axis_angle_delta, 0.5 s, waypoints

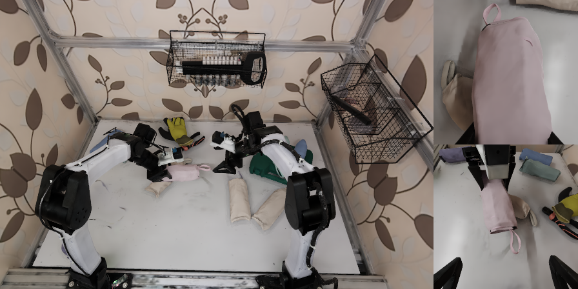R 380 -63 178, 5 81 -59, 100 -4 3, 95. L 359 117 105, 9 -52 -85, -98 -20 2, 50. Camera -142 -67 885, 64 1 -77, 2 -100 0

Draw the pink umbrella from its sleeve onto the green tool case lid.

right position: -0.3 5.0 -3.8; rotation: 0.19 0.67 0.72 3.4; gripper: 9.5
left position: 1.6 -0.8 2.2; rotation: -0.45 -0.08 -0.89 12.4; gripper: 4.2
